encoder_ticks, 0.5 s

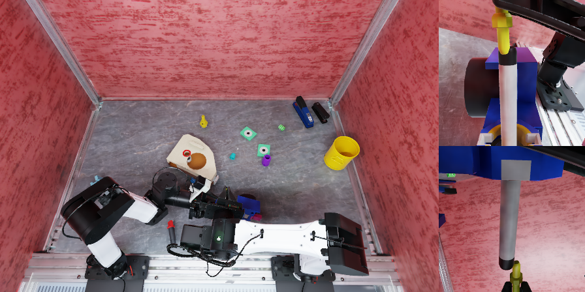R joints 83 88 64 -60 70 -84, 192 -53 214, 94 -9 -34, 16 97 18, 4. L joints -39 103 25 66 58 -8, 175 -29 124, -15 -98 -11, -94 11 31, 36. Camera -83 -38 924, 52 1 -85, 1 -100 -1
2993,3050,2780,1368,2843,1087,4,1601,3218,2336,2799,2713,1956,36

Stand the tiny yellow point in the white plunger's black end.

2988,3040,2785,1345,2842,1090,0,1603,3218,2336,2799,2713,1956,0
